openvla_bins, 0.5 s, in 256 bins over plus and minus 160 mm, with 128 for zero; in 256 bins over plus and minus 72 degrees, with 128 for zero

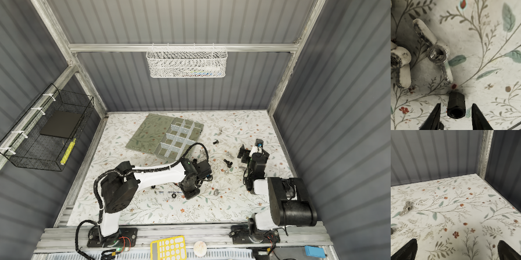R 297 96 907, 22 -56 80, 97 20 -12, 94. L -30 305 843, 0 64 77, 50 67 -55, 37. Camera 874, -1 -63 -77

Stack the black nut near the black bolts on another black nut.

128 128 128 128 128 128 255 120 114 111 127 123 121 101
